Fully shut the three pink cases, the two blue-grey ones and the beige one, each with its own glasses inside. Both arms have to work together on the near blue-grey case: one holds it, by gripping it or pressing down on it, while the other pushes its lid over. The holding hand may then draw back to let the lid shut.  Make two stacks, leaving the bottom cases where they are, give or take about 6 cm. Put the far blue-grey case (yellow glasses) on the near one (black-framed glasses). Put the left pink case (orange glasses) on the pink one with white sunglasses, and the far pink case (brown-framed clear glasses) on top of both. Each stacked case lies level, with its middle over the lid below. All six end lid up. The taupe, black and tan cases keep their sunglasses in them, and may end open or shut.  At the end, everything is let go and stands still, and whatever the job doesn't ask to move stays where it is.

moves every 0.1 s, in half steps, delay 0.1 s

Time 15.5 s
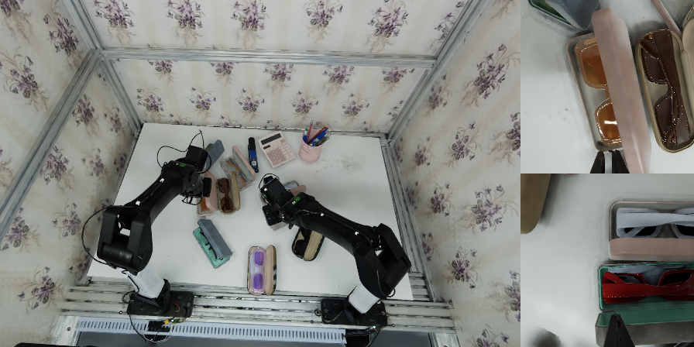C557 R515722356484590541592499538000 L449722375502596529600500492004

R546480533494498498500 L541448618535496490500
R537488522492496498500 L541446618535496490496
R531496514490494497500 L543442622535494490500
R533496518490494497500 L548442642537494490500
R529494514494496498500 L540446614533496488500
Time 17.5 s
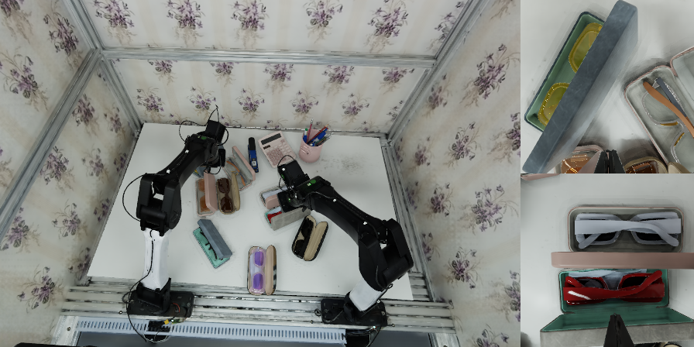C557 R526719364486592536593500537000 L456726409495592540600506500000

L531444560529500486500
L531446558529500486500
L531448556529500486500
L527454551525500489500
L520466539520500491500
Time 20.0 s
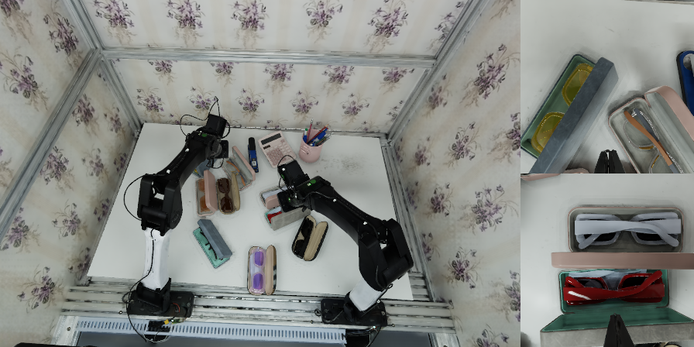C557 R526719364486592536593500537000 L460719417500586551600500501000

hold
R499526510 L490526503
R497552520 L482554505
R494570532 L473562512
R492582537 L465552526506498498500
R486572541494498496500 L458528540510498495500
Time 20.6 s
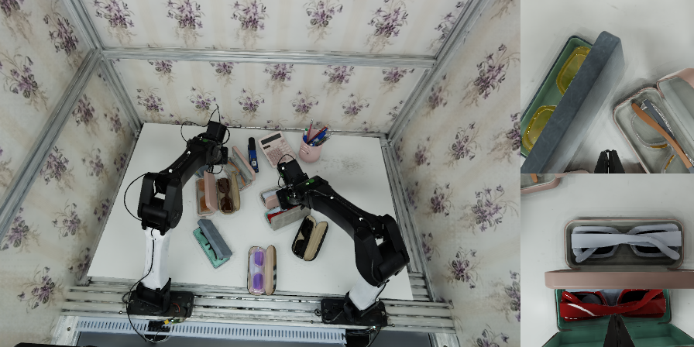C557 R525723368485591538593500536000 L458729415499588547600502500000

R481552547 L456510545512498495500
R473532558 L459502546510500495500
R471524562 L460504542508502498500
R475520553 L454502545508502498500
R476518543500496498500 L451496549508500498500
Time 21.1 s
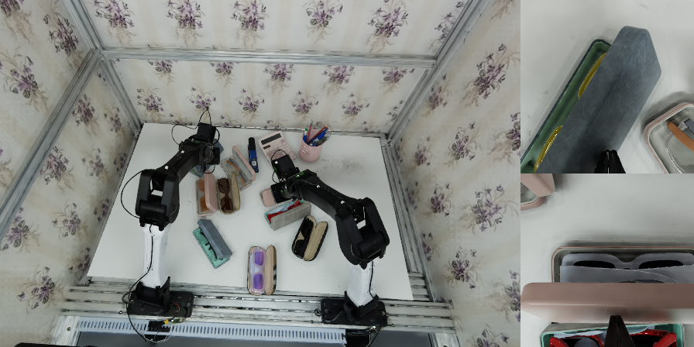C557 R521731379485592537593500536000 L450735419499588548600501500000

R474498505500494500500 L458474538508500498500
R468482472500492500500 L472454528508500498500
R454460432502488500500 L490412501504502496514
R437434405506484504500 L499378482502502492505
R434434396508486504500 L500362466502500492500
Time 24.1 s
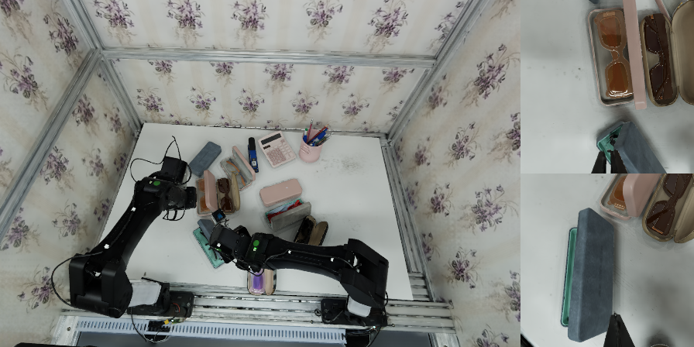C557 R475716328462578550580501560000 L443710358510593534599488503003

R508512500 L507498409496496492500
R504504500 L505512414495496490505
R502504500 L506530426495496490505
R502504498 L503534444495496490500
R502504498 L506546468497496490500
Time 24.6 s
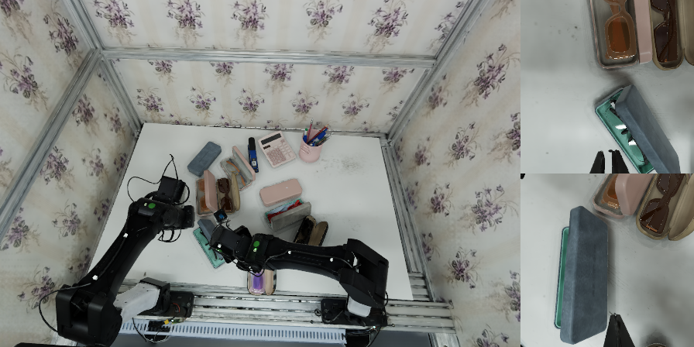C557 R476717329464577552582500558000 L443715341513594530599485504005

R502504498 L508544494501496490500
R500504498 L508548502503496490500
R500504498 L509540510505496490500
R500504498 L511522515510496491500
R500504498 L509514520510496491500
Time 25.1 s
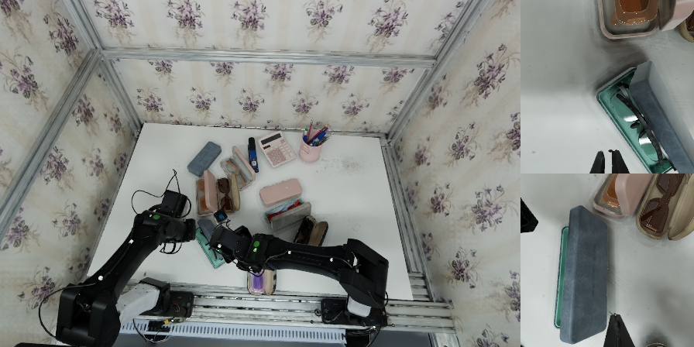C557 R476717329464578552582500558000 L443727335515596525598483504005

R500504498 L507510520510496493500
R500504498 L507512516506496494500
L505512512506496494500
L505510512506496494500
L503508512506496494500
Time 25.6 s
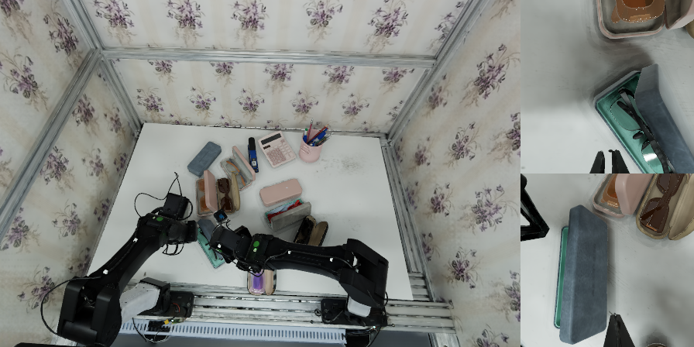C557 R476718329464578552582500558000 L444731336517595525598482504005

L503508512506496494500
L503508512506496494500
L503502512506496496500
L503496512506496496500
L503492512506496496500
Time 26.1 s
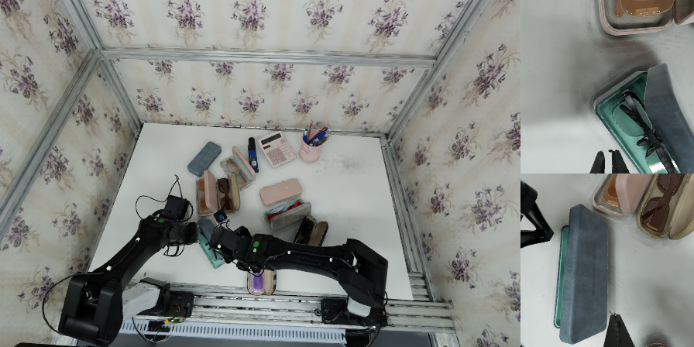C557 R476718329464578552582500558000 L444735336517595525598481505005

L501490510506496496500
L501492510504496496500
L500492508504496496500
L502492508504498496500
L502492506
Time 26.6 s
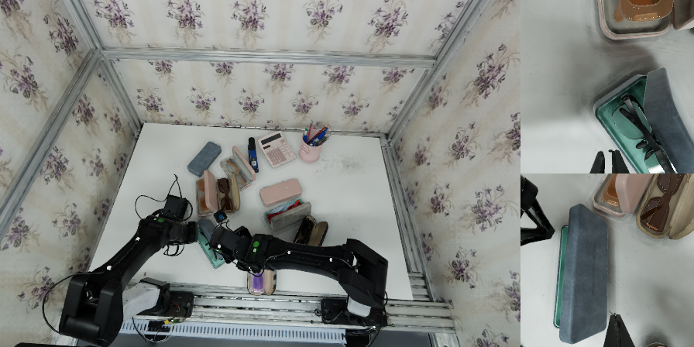C557 R476718329464578551582499558000 L444734337518595526598480505005

L502494504
L500494504
L500494504
L500496502
hold
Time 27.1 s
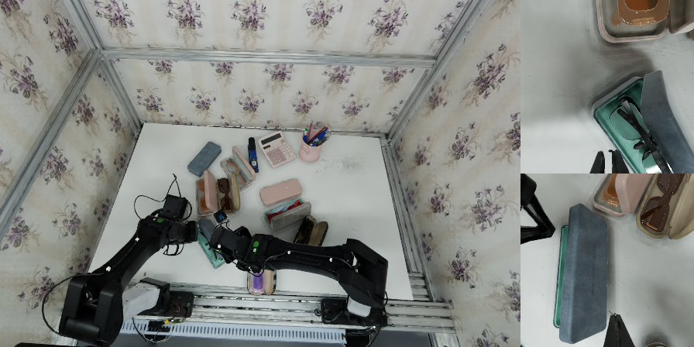C557 R476718329464578551582499558000 L444734337519594527598479505005

hold
R495518490 L502512502
R493532484 L504524504
R493536484 L506530504
R489530489 L504536498
R486518495504502508500 L504532498
R484510499504504508500 L502526498
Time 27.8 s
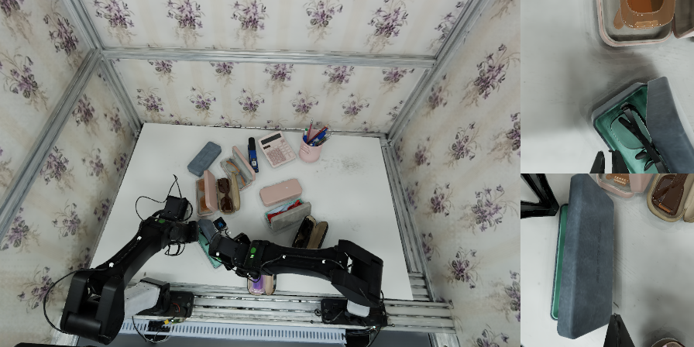C557 R476725325466580549580498559000 L444737338520594528597478506005

R486508499504504508500 L502524496
R488506503506504508500 L502522496
R492502506506504506500 L502520494
R494496508506504506500 L500522492
R493492510504504506500 L497526490
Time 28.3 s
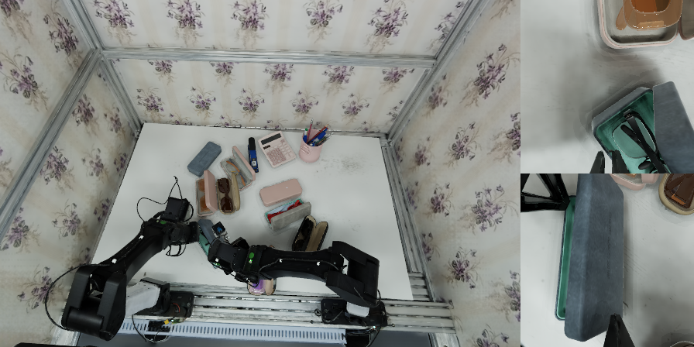C557 R475728323465580549580499560000 L444739339520594529597478506005

R495490510504504506500 L495530486
R495492510504504504500 L497524488
R495492510504504504500 L499518490
R496492508504504504500 L500512494
R496492508504504504500 L500514492
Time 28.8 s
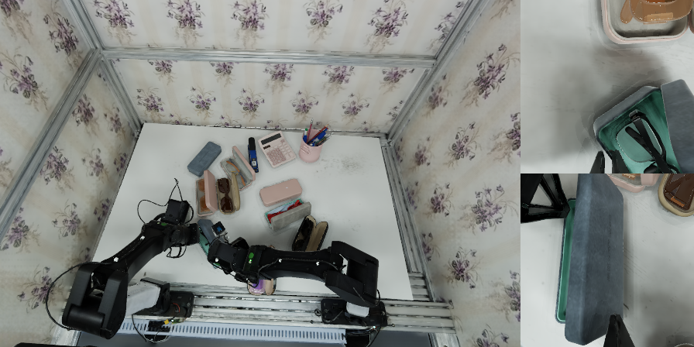C557 R475728323464579550580499559000 L444741338520594529597478506005

R498494506 L499514490
R498496502 L499514490
L497512490
L497512490
L497512490
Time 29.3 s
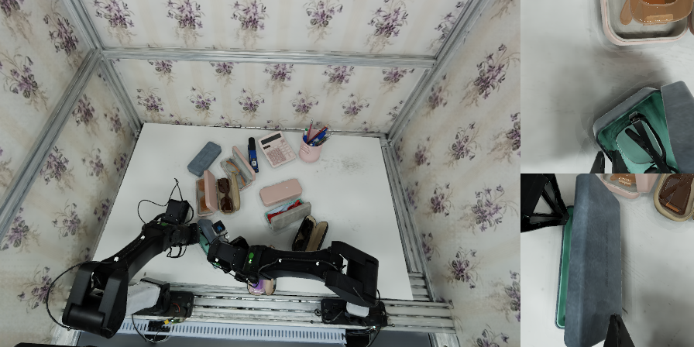C557 R474727325464578552582499558000 L444741339520594529597477506005

R487508491 L497512490
R473516481 L497512490
R462518474 L497510490
R454510475 L497512490
R465498484 L497512490
R480490495 L497512490
R488492497 L497510490
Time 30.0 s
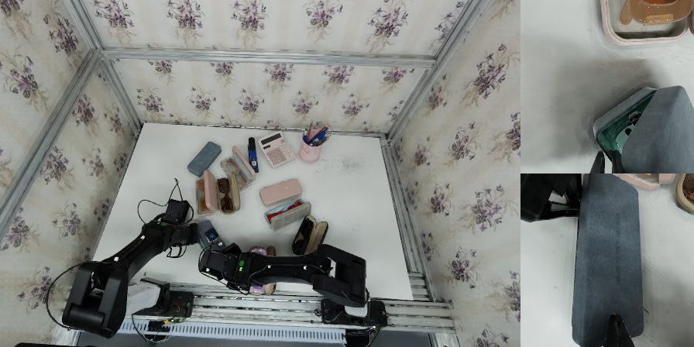C557 R469731321465578552581497558000 L444741339520594529597477506005

R490494499 L497512490
R500472506 L497510490
R509452516 L497510490
R516436535500494502500 L493500486
R521420553502490502500 L487490485
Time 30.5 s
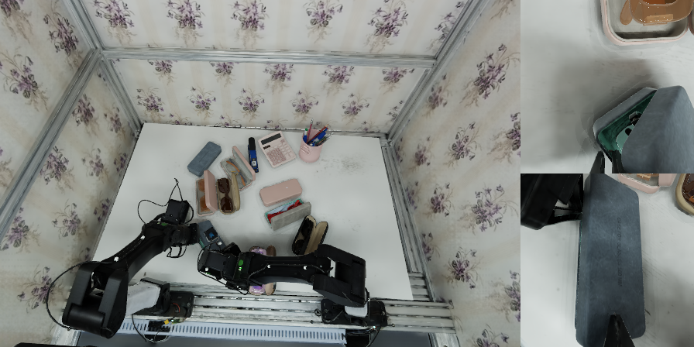C557 R469730321465578552582498558000 L444741339520594529597477506005

R519414561502486504500 L485484481
R516424567504482504500 L477476475
R514440567504478502500 L473470476500502502500
R516452571504476500500 L468466472
R512460575504476502500 L483458481504502504500
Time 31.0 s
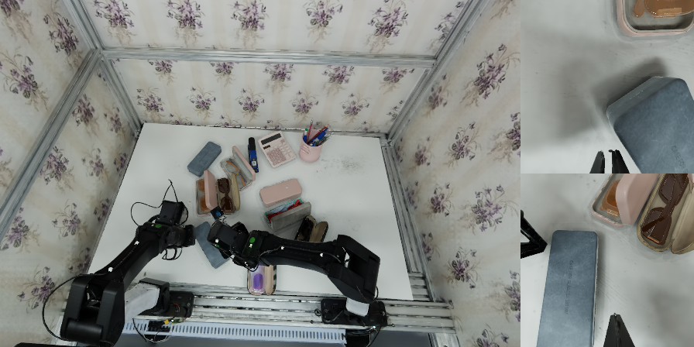C557 R474720335464577553580497560000 L441738336519594529597478507005

R508460578506476506500 L499452490506502506500
R503462580508474508500 L510444501508500508500
R495466552506478508500 L509452510508498506500
R493472554506476508500 L515444521515494509500
R494480562506476508500 L524438527519490511500
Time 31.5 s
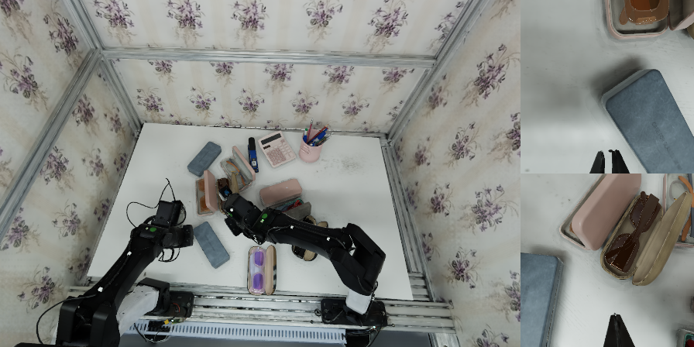C557 R479718351461576552577495564000 L441732335518593532598479504005

R496484576506474506500 L536422538525488513500
R500488562504480506500 L522434535523486509500
R497486560506480506500 L526452543523482511500
R495484560506478506500 L537472548523480513500
R496484574506476506500 L556472561529482512500
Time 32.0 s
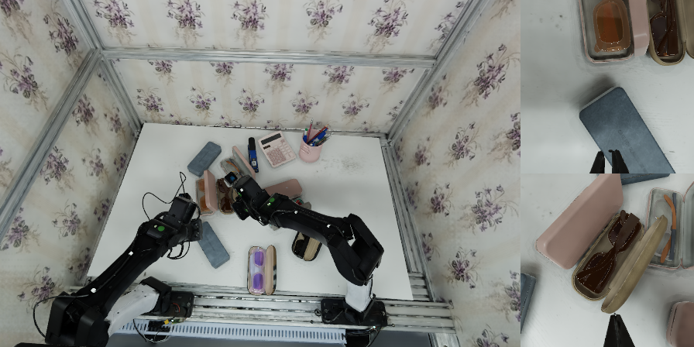C557 R482717364456574551572494569000 L449723339512590541599485504005

R499484560506480506500 L541464560528482506500
R503486560506480506500 L542460568534480504500
R499486558506478506500 L550460571536480506500
R496486570506476506500 L566466576537484508500
R499488560504480506500 L554466567532484504500
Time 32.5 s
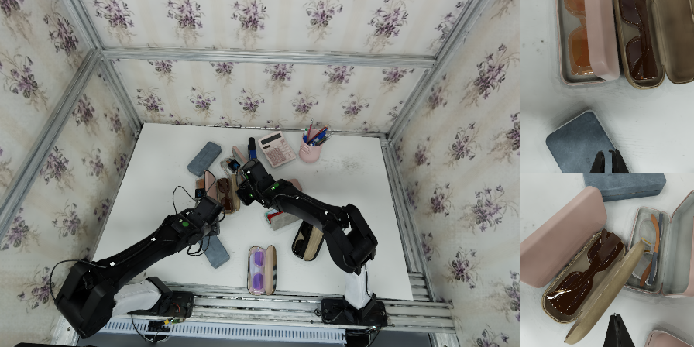C557 R484716378452572550567493574000 L460724346503586551600492506005

R507490560504480504500 L552462569534482502500
R507492558504478504500 L556460569536482504500
R506492568504476504500 L570464574538484506500
R507496552502478502500 L556466563532486504500
R509498552500478502500 L554464563534486504496
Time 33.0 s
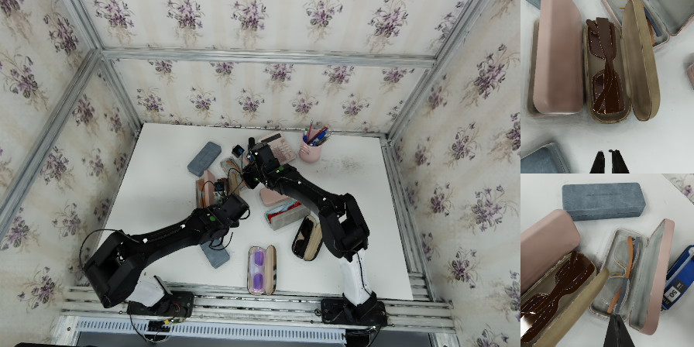C557 R487715394448569550563491577000 L473723356497578562599496510005

R509500552500478500500 L556462565534484506500
R507498562502476502500 L570464570537486508500
R511502547500480502500 L555468557532488506500
R514506543498480500500 L543468550530488506500
R510506539498480500500 L532466542526488505500
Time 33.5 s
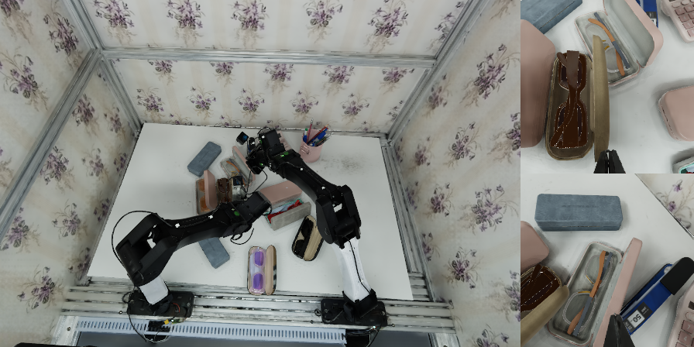C557 R490715407445567549558488581000 L485723366491569572599500513000

R506502540498480502500 L536468542524488505500
R510506531498480502500 L532470534522490505500
R509508516496484502500 L521474525518492503500
R506514508494484502500 L509476518514492503500
R500516504496484502500 L505476514512494501500
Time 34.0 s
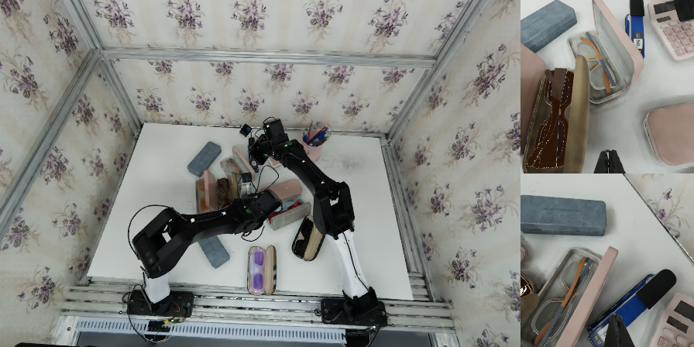C557 R492715417442566548553487583000 L490722371487562577599501516000

R498514506496486502500 L505476512512494501500
R502516506496488502500 L503478510510494501500
R504514508496488502500 L503480510510496501500
R506512508498488504500 L504480508508496502500
R506512508498488504500 L504484506508496502500
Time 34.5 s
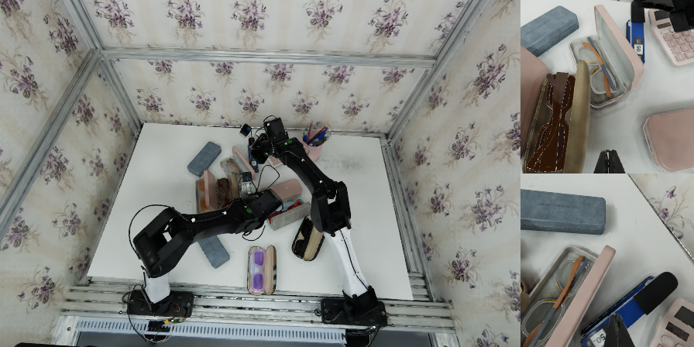C557 R492717419441567546551487585000 L490721372486561578598501517000

R504510502496490504500 L502488504
R500504500498490504500 L498496500
R498502496496490504500 L496502500
R498500494498490504500 L496502500
R498500494498492504500
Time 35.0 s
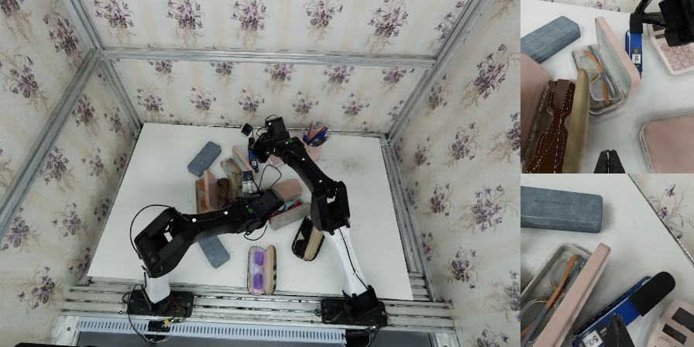C557 R492719421440566545550487586000 L491718372484557580598500519000

R500504492496492502500
R502504494496494502500
R502504496
hold
hold
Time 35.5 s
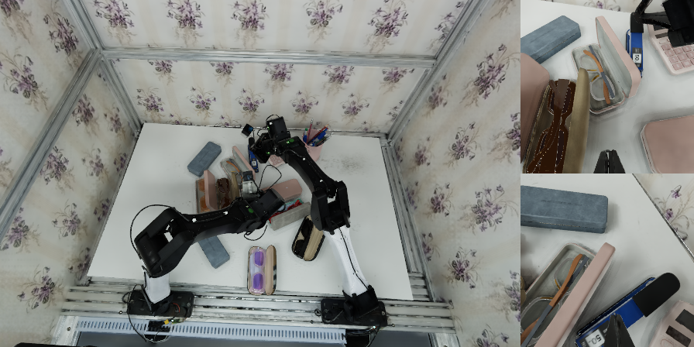C557 R492719420438566542547488587000 L491718372484558580598501519000

hold
hold
hold
hold
hold
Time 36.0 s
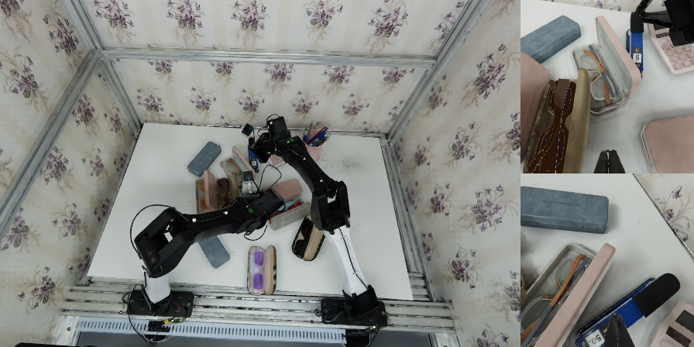C557 R492719420438566542547489588000 L491719372484558580598501519000

hold
L494528492
L485554485
R496526492496500498500 L473568480
R493554486490500497500 L467564482
R483570479488500495500 L465540488
R474582471484500493500 L462522494504502492500
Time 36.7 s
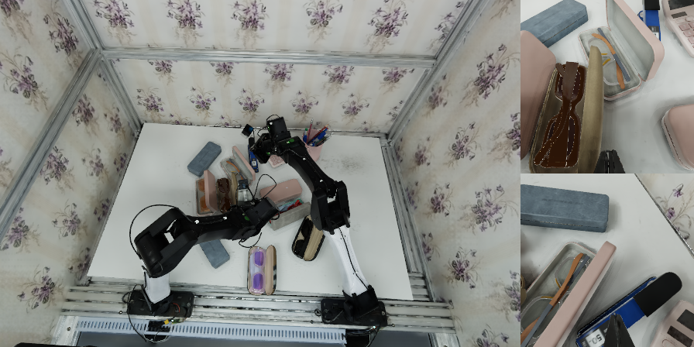C557 R492719420438566542547489588000 L486727369482559579598504519000

R460568464486500495500 L458506496504502492500
R450550461488502495500 L454494499504500492500
R448534461490504497500 L454490501504500492500
R450530465490504497500 L452496497504502494500
R450530465490504497500 L446498493
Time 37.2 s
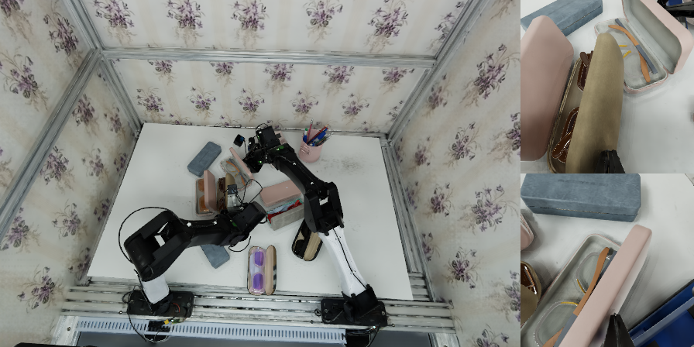C557 R485729414439571535545494589000 L478731367483559579598502520000

R450530465492506496500 L442496493
R457506480500506500514 L455484513496504494500
R466480496508506506509 L468476532487506491500
R473452522519506513523 L481468555477508489500
R474428538529508518515 L488464569467510488500
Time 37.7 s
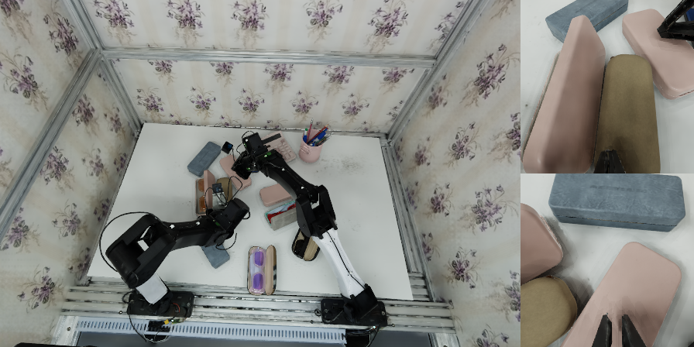C557 R474732408439572533544496590014 L465731368482562576598502522000

R480424539529508518510 L497466558469512490500
R478410539533508520522 L495480548463514492500
R478392541535508522522 L492504535456516496500
R482392535531508520512 L491514525460514498500
R491392521523514517511 L490522509470512498500
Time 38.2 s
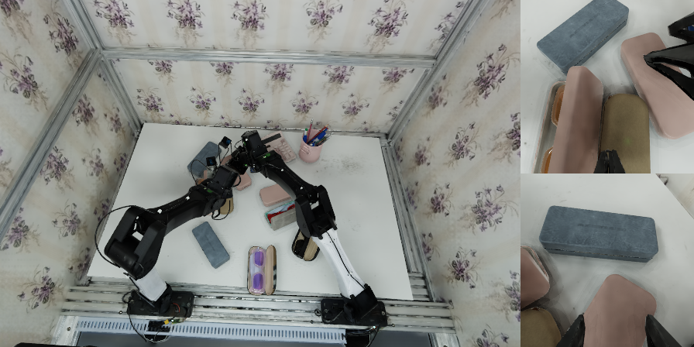C557 R471726414434561543546488588047 L462723383487574566598499521000

R500390508513522511511 L491534490478510499500
R513400487500528504512 L481540485484508499500
R524412469488534499506 L469540490490506499500
R535434454477536491509 L459542488494504498500
R543456449469540488506 L457538490
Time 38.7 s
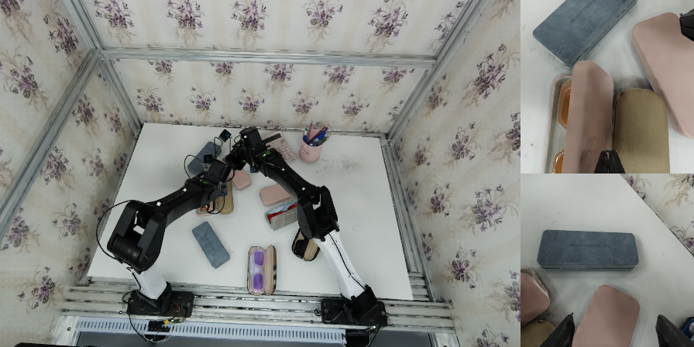C557 R471717413438560550556489582064 L457728383488582556598501518000

R549474447465540484510 L460522496502506496500
R553478447463542484507 L456512498506506496500
R549480453469542486506 L468496500502506494519
R542480462477540489500 L482484501500506492519
R534484468483536489500 L496480500498506492514
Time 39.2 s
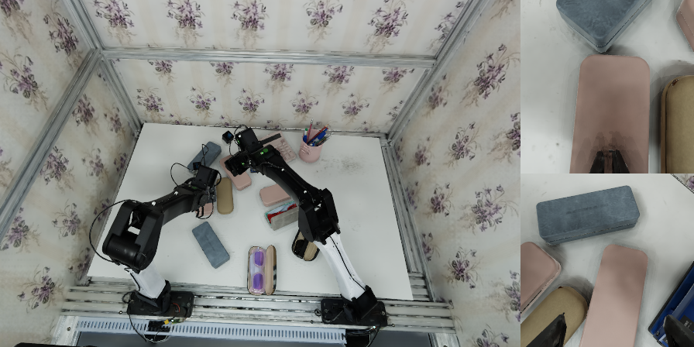C557 R478719405455577545571500570076 L447735380487584552598503519012

R525472479492528494500 L502482500500506492500
R519468487498524496500 L506478498494504492540
R516472491500520498500 L506476498489504491540
R514476493502520498500 L506476498485504491527
R512478493502518498500 L506484492483502491506
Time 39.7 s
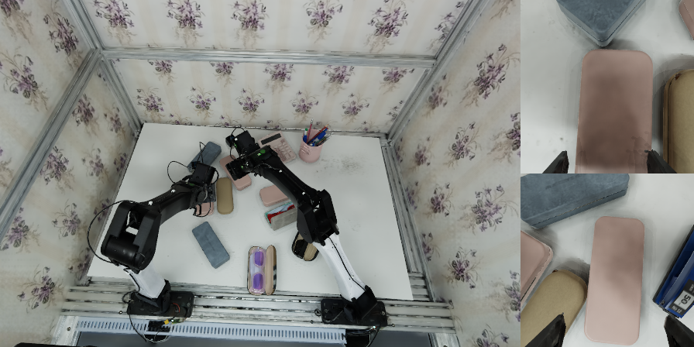C557 R481722401465583543579502561077 L447735379489587548599503517058

R510480493502516498500 L505494486482502493500
R510480493502512498500 L505500480476502493529
R508478494504510500500 L503504478469502492529
R508476496504508500500 L501506482476500493516
R506476496504506500500 L501506484484500495500
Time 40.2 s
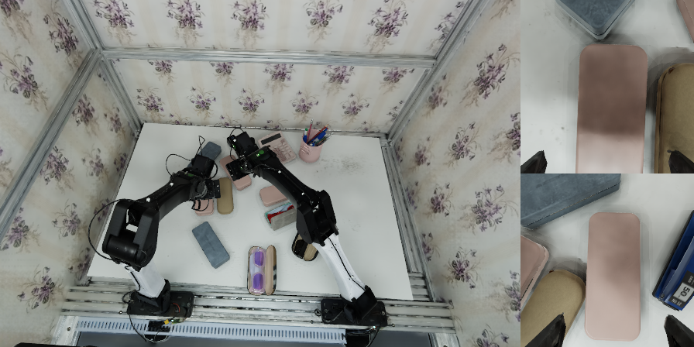C557 R482723401469584544583502556077 L447732378492592538599501516092

R504470498506504500500 L503508486490500495500
R504470498506504500500 L504506492494500494500
R504470498506504500500 L504504498496500496500
R504472498 L504504500
R502478500
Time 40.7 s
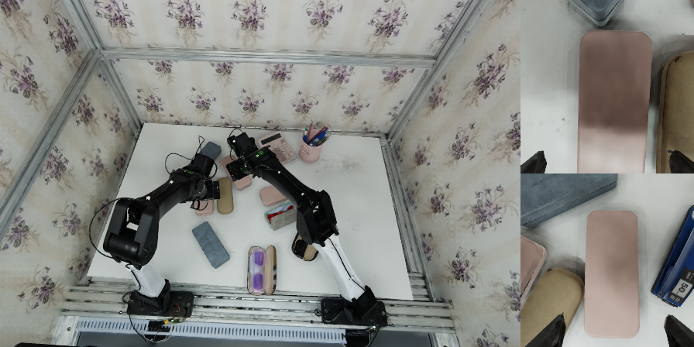C557 R482722400470584545584500554077 L447732376493594533599502516092

R502490502
hold
R500508500
R500508500
R500508500
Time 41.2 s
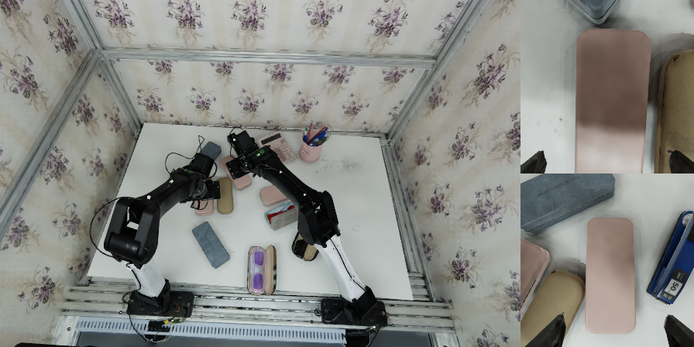C557 R482719400470583547584500554077 L448733376494595532599500516092

R500508500
R500506500
R500506500
R500506500
R500506500
R500506500
R500506500
R500506500
R500506500
R500506500
R500506500
R500506500
R500506500
R502512500498500500505 L496504500500502500500
R502518498498500500505 L496508500
R502522498 L494512500500504500500
R500520500 L496518500
R498510504 L496520498500508500500
R496504506506500506500 L496526494498508500500
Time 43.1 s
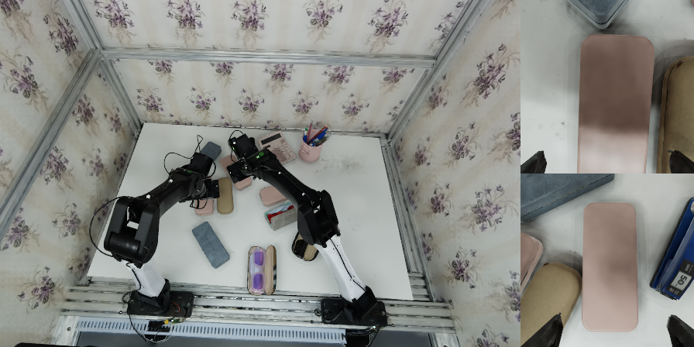C557 R483724399472585545584499554081 L447733377494594533599500517092

R496494506506500506500 L497524490498508500500
R494484508506500508505 L499526490496506500500
R493474510508500508505 L501528490498506500500
R495478510508500508500 L501530490498506500500
R496484506506498508500 L499532488496506500500
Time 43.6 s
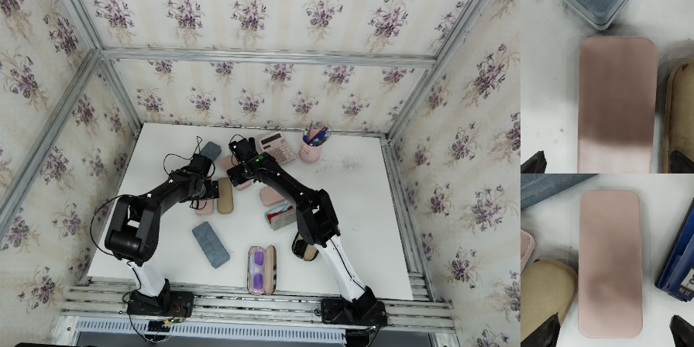C557 R484729398473586544584499554085 L446735378495594534599500516092

R498484506506500508500 L499532490
R494480506508498508500 L501532490
R494472508510498507500 L499532488
R493466510510498507500 L499528488
R492464508511500509506 L501526490
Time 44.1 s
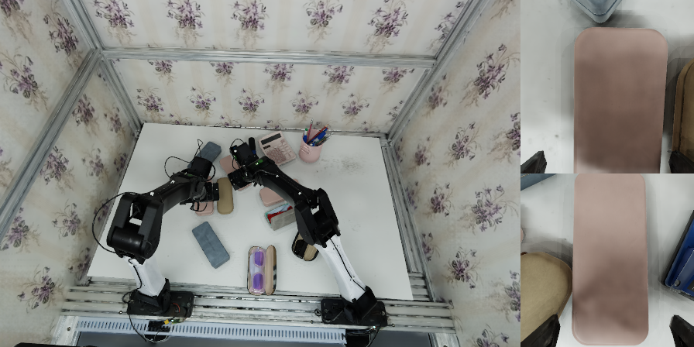C557 R484734398474586543584499554085 L446739377495594533599500515092

R492466508511500509506 L501524490
R496472508508498508500 L499526488
R494472508508498508500 L499526488
R495470510511498509500 L499526488
R496476508508500508500 L499526488
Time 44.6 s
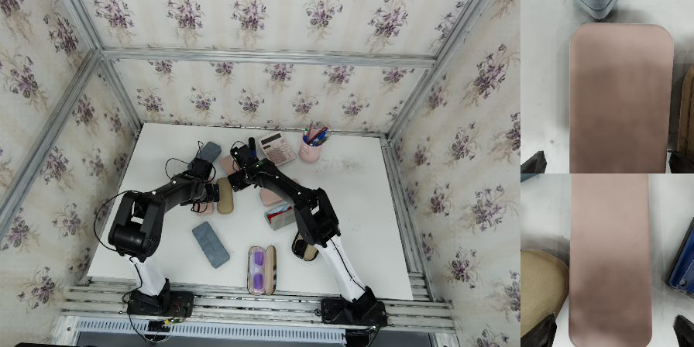C557 R485737397473586543584499554091 L446741378495594533599500515092

R496470508508500508500 L499524486
R493464512511500509500 L499520486
R493470512511498509500 L499516488
R495474510508498508500 L499514488
R495474510508498508500 L499514486
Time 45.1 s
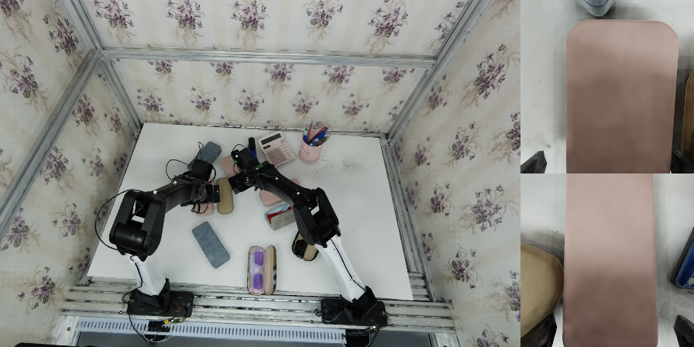C557 R485739397473586544584499554091 L446743378495594534599500515092

R495476510508500508500 L499512488
R495482510508500508500 L500506494
R495484510508500508500 L502502498
R495482510508498508500
R495480510506498508500
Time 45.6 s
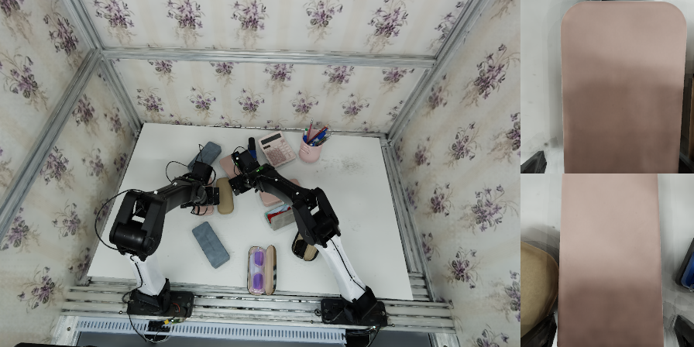C557 R485742397473586544584499554091 L446744376496595532599500513092

R495482510506498508500
R495484510506500508500
R495490510506500506500
R497494510506500506500
R495496510506498506500
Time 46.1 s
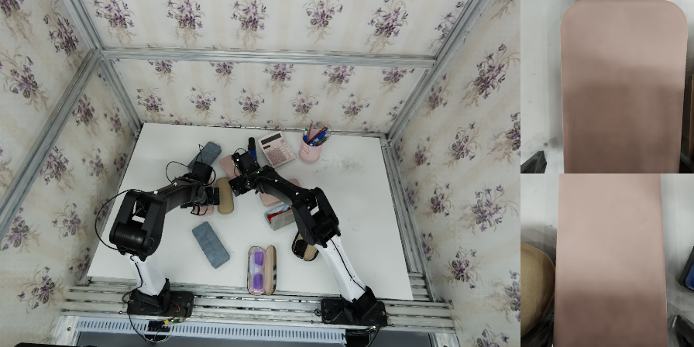C557 R485743397472585545584499554091 L446744376496595532599500513092

R496500508504498504500
R496496508
R496494508
R496494508
R496494508
R496494508
R498496508
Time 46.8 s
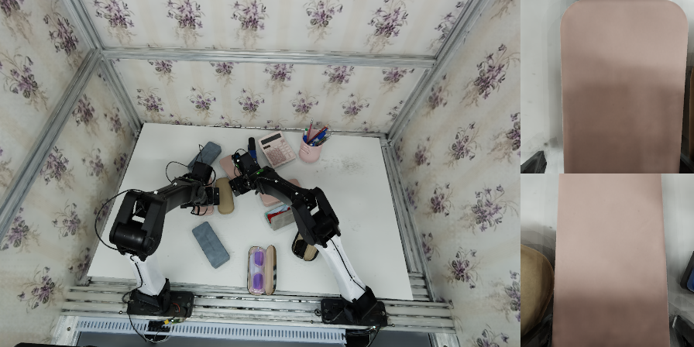C557 R485744397472584546584499554091 L446744376496595532599500513092

R498496506
R500498504
hold
hold
hold
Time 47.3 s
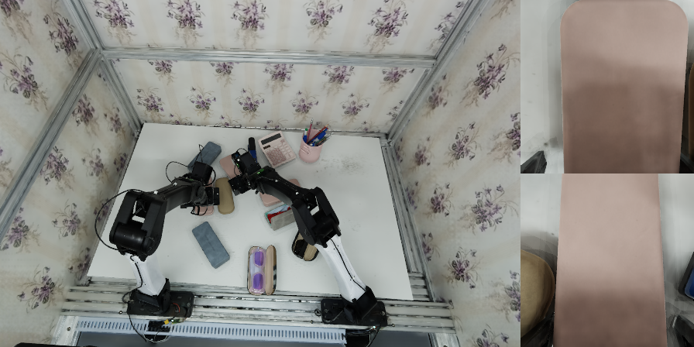C557 R484743398470583547584500554091 L446744376496595532599500513092

hold
hold
R500502498500500500460 L498500500500500500460
R500502498500500500460 L498500500500500500460
R502502498500502500473 L498500500500500500472
R502502498500502500477 L498500500500498500477
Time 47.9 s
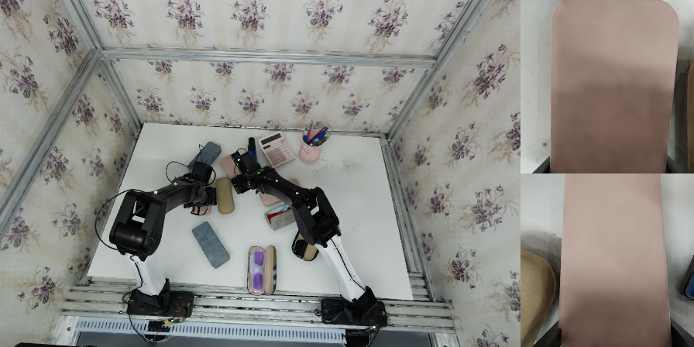C557 R484743398470583546584500554069 L446744376496595532599500513069

R502502498500502500477 L498500500500498500477
R502502498500502500477 L498500500500500500477
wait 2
R502472498
R502444498
R512406497500496500490 L500468500
R524370495500492500490 L500436500
R544338494502486502490 L514412503502510500490
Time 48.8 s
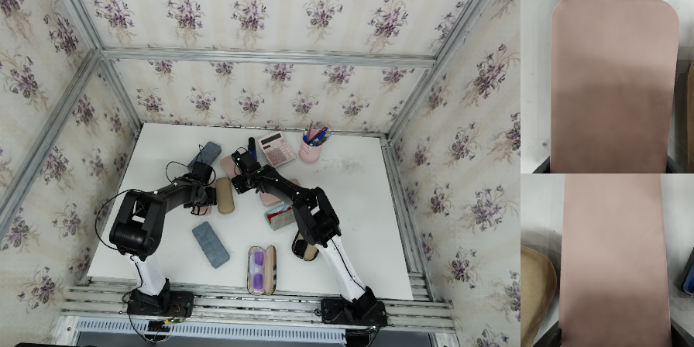C557 R485742397471585544584500555069 L446744376496595531599500513069

R532352502506488506490 L515418509504510500490
R540344500510484507490 L531412516508518498490
R548376493508480508490 L543424514506528498490
R563400480506476506490 L557428513506536498490
R571420478504478504490 L565430514508540496490
